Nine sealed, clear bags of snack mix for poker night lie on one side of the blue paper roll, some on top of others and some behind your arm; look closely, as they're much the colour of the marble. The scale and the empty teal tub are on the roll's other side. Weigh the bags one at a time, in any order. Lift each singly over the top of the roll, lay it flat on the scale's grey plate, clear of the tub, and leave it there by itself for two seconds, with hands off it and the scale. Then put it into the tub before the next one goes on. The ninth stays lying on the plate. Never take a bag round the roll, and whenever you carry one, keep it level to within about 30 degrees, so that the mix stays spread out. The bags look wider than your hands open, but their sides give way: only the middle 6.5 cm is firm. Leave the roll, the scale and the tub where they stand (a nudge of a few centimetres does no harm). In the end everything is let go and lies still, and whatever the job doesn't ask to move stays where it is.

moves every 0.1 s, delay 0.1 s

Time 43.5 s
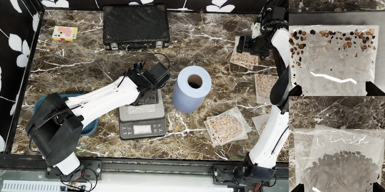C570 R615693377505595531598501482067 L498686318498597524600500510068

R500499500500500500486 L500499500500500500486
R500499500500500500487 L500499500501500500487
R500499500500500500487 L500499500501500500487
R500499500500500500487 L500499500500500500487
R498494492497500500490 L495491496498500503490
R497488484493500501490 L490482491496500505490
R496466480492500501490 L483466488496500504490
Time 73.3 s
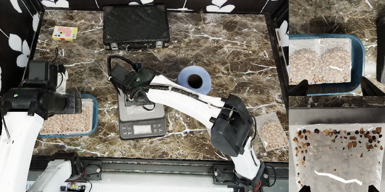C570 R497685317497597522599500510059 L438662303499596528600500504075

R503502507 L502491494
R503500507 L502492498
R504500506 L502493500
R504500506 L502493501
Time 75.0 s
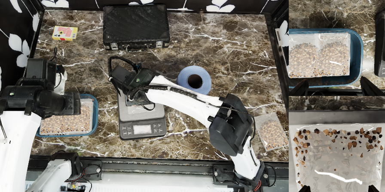C570 R498687318499597524599499511059 L438660301500597525600499504075

R500501500500501500536
R504493497499500499523
R508484494499500498500
R512461492
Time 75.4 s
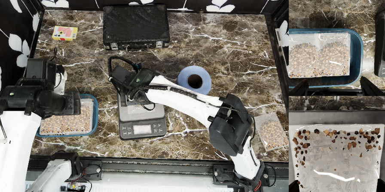C570 R498687318499597524599498511093 L438660301500597525600499504075

R514438491
R508410494503500504500
R506392495505500507500
R512392494506499509500 L506500505501499502520
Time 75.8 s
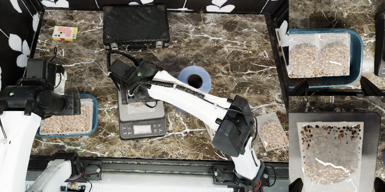C570 R499673318500597524599497511093 L438660301500597525600499504075

R523403491506499509500 L511501510503499504520
R549429483503498505500 L533504519504498503511
R566445481502498504500 L549508527504495503500
R584464476500497500500 L568512531503493501500
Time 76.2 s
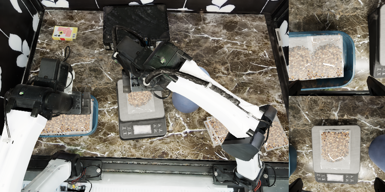C570 R505646317491595531599506511093 L446660303500596526600500500094

R587475472499496500500 L577514533503490499500
R586486469497495499500 L580514532503487499500
R583492468496494499500 L580514530502487499500
R580494468496493501500 L570514526502487500500
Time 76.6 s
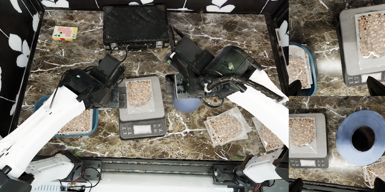C570 R536640308496596529599501510093 L474664310501597524600500498094

R579494467496492501500 L559514522501488501500
R576496469498490504500 L540511516501490502500
R573498471500489505500 L527510513501492502500
R571507475503487505500 L512508508501494503500
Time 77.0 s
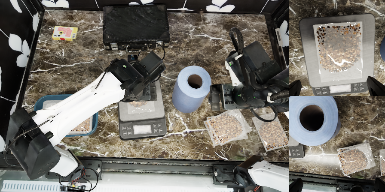C570 R566639300496596527600502508093 L495667315501597524600498505094

R567513479505485504500 L506508506501495503500
R566526485506483500500 L501508504500497504500
R564534492508481497500 L499508503500498504500
R563544494507479495500 L497508502500499505500
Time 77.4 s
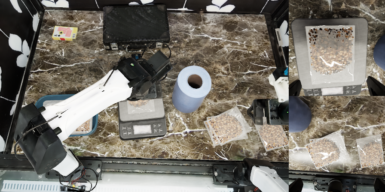C570 R595646291497597526600502503093 L498667316501597524599496510094

R563547496507479494500 L496508501500499505500
R554543496506478495500 L496508501500499505500
R546538497505479496500 L496508501500500505500
R531526500506482498500 L496507501500500504500
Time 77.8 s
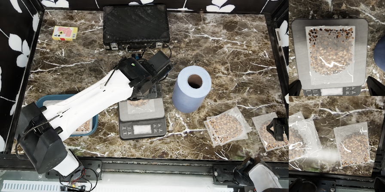C570 R617664283497598522600501508093 L498668317500597525599497510094

R519517501506485499500 L497504500
R507508504506488500500 L498502500
R500504505505491502500 L498502499
R496500506505494502500 L499502499
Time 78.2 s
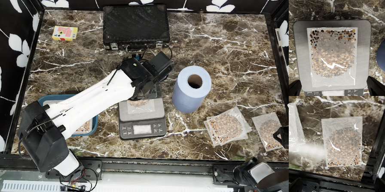C570 R624671281496598520598500519093 L498669317498597525599499511094

R495498506505497502500 L499502499
R494497506505498502500 L499502499
R494497506505498503500 L499501499
R494497506505499503500 L499501499
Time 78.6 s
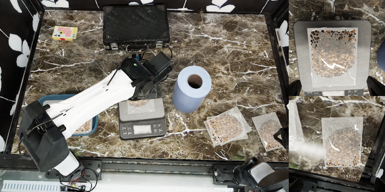C570 R625671281496598520598500522093 L498669317498597525599500511094

R494497506505499503500 L499501499
R494497505504499502500
R495498504503499502500
R496498502
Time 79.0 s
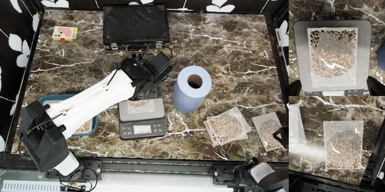C570 R624671282494597523597501523093 L498669317498597525599500511094

R497499501
R498499499
hold
hold
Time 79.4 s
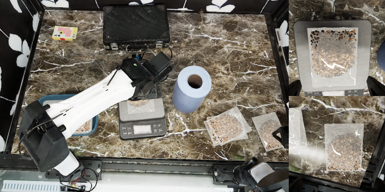C570 R624671283493597525597501523093 L498669317498597525599500511094

hold
hold
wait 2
R511507508502500495500 L506507506502500497500
R522514517505500491500 L510514513504500495500
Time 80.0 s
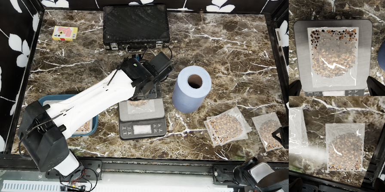C570 R623671282493597525597501523093 L498669317497597525599500511094

R526535524505499491500 L510529514504500495500
R527551528504499493500 L510538514503500496500
R520557522502499496500 L505537509501499498500
R517553517502500496500 L502529506500499499500
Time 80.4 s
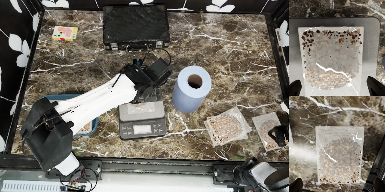C570 R626683286493596525597500525093 L498679318497597525599500511094

R513538511502501496500 L502516504501500499500
R507529507501501497500 L501509503500500499500
R504518504500501498500 L501504503
R501512502499501499500 L501502503
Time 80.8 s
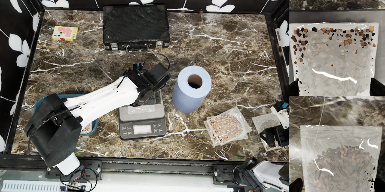C570 R626696287492597525597501526093 L497685317496597524599501511094

R502507502 L501502503
R502505502 L501501503
R503504502 L501501503
R503503502 L501501502
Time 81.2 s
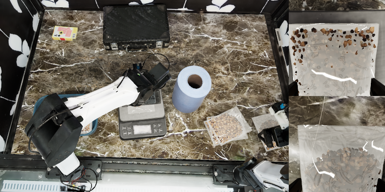C570 R626698287492597525597501526093 L497686318496597524599501511094

R502503502 L501501501
R502503502
R502503501
R503502500
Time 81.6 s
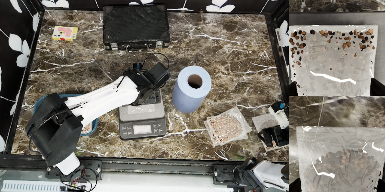C570 R626698287492597524597501526093 L498686318497597524599500511094

hold
hold
hold
hold
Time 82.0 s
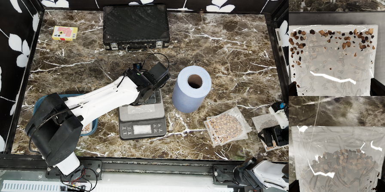C570 R627699287493597524597501525093 L498686318497597524599500511094

hold
R500499500500500501460 L500500500501500500460
R499499500500500501460 L500500500500500500460
R500499500501500500472 L500500500500500500471
R500499500501500500486 L500499501500500500486
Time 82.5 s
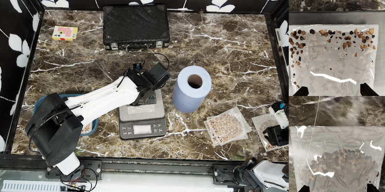C570 R627699287493597524597501525060 L498686318497597524599500511060

R499499500501500500487 L500499500500500500487
R499499501501499500487 L500499500500500500487
L500499501500500500487
R491492494498500504490 L495492496498500502490
R482484488494500508490 L491485491496500504490
R480462489494500508490 L487469491497500503490
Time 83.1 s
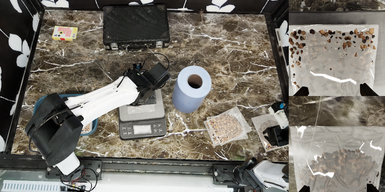C570 R626699286491597522597503525059 L497686318497597524599501511059

R484441495496500505490 L485453492
R477426502497501501490 L469448493501501497490
R464422503496501501490 L454447491504502494490
R452425502493503502490 L435460484504503494490
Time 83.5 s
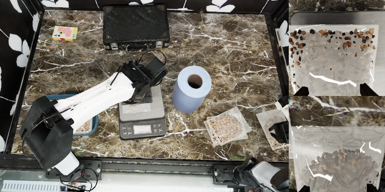C570 R622681288491597522596503527059 L491677316495598521599503511059

R452427499492506502490 L426476477502505496490
R453432507494509499490 L425489474500507498490
R455436514497511496490 L427493475500509497490
R447449525501512495490 L430495478502510496490
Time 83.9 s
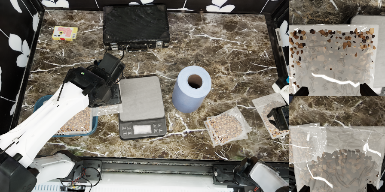C570 R607656294492597521595501531059 L465670311498598522599499514059

R442460534503514496490 L432496479503512496490
R434479539503516498490 L432499483505513498490
R431489542504518500490 L431501487507515499490
R429494542505519501490 L433508491507515502490
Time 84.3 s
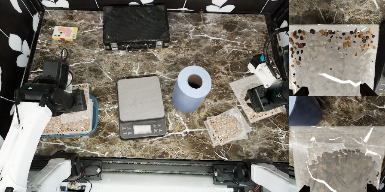C570 R583645304494598521594498533059 L437671305500597523598496517059

R427492544507519501490 L435512495508516505490
R424491543508517502490 L455519501508517506490
R422492539508516502490 L469526505507516506490
R421494529508514503490 L488524507505514504490
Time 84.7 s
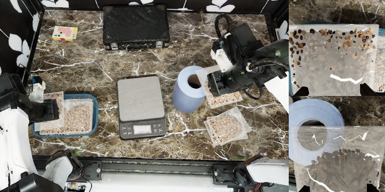C570 R557646315496598520596499527059 L416678299499597523599498514059

R420496520508513503490 L497519508505510503490
R419497509507512503490 L500509508505506502490
R418498503506512503490 L501505507504503501490
R414503504507511505490 L501500507504502500490
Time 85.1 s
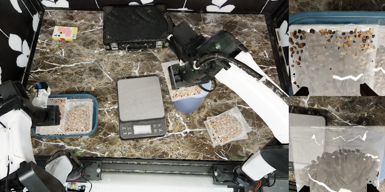C570 R528646319495597523598500522059 L415685298500598521600499505059

R411508506508511508490 L501499507504502500490
R424529510508511509490 L501499506504502500517
R437547512507510509490 L502498506504502500517
R464563513506509505490 L502490506504501500512
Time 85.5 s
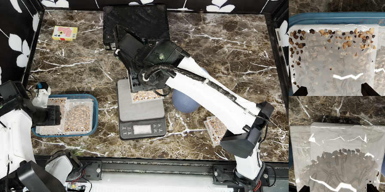C570 R500653318490596525598506518059 L415686298500598522600499505069

R477569515506508504490 L502481506504501499500
R490564512504506500490 L501457506503501500500
R494551510504504499490 L500434506504501500500
R494534510504503499490 L501427505504501501500
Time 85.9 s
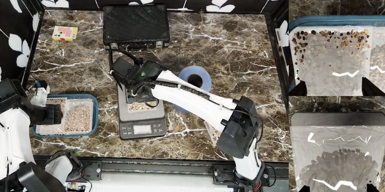C570 R498677317495597522599502512059 L415680299500597522600499504075

R497527508503502498490 L506434498
R498519508503502498490 L510456491498501497500
R499514507503502498490 L511470490497501496500
R499508507504502498490 L510483492497501496500
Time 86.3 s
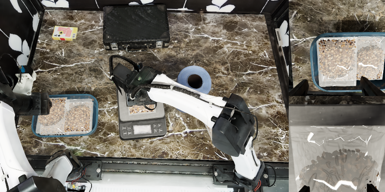C570 R498685317498598520599500511059 L413661302497596527600502504075

R499506507504502499490 L508489495498501497500
R499504507504501499490 L505491498
R499504507504501499490 L504492500
R498503508504501499490 L503492502
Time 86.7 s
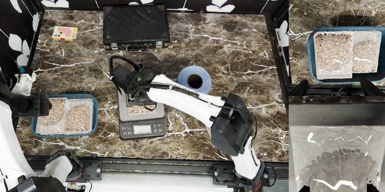C570 R498686316498598520599500511059 L415659300500597523600499504075

R498503508504501499490 L502492502
R499503507504501499490 L502492503
R499502505503501499490 L502493503
R499502503 L502496502
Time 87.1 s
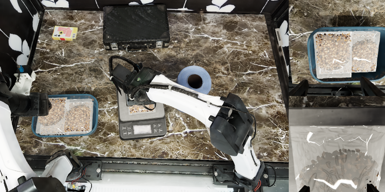C570 R498686318499597523599499510059 L415658300500597524600499504075

R499502501 L501498500
hold
hold
hold
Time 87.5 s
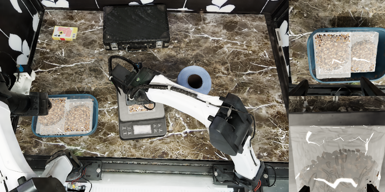C570 R498686319499597524600498510059 L415657300501597524600498504075

R501501499
hold
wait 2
R500501499500500500536
R500502499500500500536
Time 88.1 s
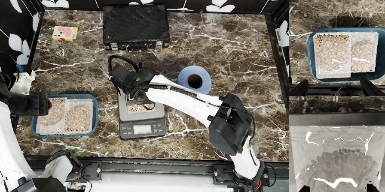C570 R498687319499597524600498510065 L415657300501597524600498504075

R507493494497500497523
R515484490495500494500
R515463490496501494500
R513445492497503495500
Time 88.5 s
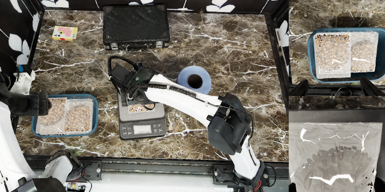C570 R499685318503597522599495510093 L415657300501597524600499504075

R519437487500509498500 L504501502500499502520
R529441479502514500500 L508502504500498504520
R552450460501520498500 L526505510501497505511
R565445450502524500500 L539509514501494505500
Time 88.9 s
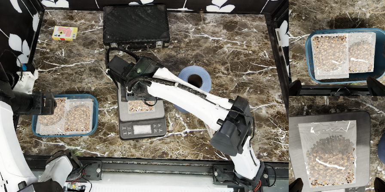C570 R502671315505597522600494502093 L418656301499597526600500501094

R576445448503529502500 L558515518501492503500
R581451451504532502500 L566517521502488501500
R586467458504534502500 L572519523502485499500
R587479463503535501500 L573520525502482498500
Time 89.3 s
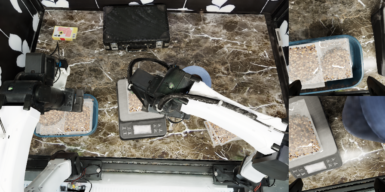C570 R523657299510597521597495476093 L442658306501596528600502491094

R588493472504536503500 L574522525501481499500
R586501482505537505500 L575519526501481499500
R586516495505537505500 L574513527503482499500
R580526504506534505500 L573511527504483499500
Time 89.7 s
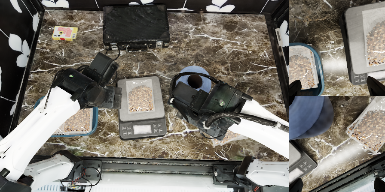C570 R550656289516597518583497444093 L470665309501597523600500495094

R569532508505531503500 L562512523503485500500
R558532509504527501500 L553512519502487501500
R541523507503522501500 L534511515502488502500
R530517503503519500500 L522509511502490503500
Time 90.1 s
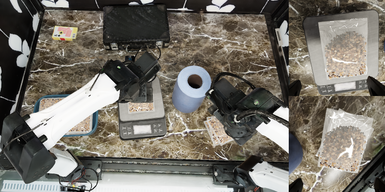C570 R573667290521597511557497418093 L493667314502597523600498502094

R519508501503513500500 L510508508502492503500
R514504498503510500500 L505507506501493503500
R510500498503507500500 L500508505501495504500
R508499497502504500500 L497508504501496504500
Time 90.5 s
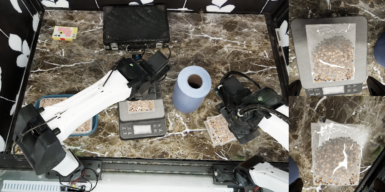C570 R579671290523597508545496411093 L498667316502597524600496507094

R506498497502502500500 L496508503501497505500
R506498497 L496508503501497505500
R505498497 L496508503501497505500
R505498497 L495508503501497505500
